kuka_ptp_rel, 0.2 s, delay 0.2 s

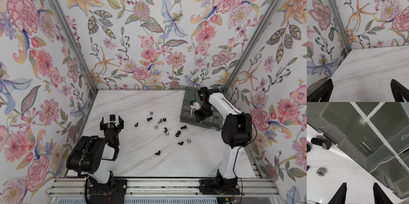R joints 7 117 100 -75 0 -23, 377 -259 102, -5 -1 -100, 49 -87 -2, 42. L joints -7 91 11 77 -23 12, 361 329 143, 96 29 -5, 27 -94 -23, 95. Camera -126 57 890, 64 0 -77, 0 -100 0

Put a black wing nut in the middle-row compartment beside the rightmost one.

R: PTP_REL {A1 4.51, A2 -3.19, A3 -5.64, A4 2.39, A5 -0.20, A6 -10.28}
R: GRIP(42.9)
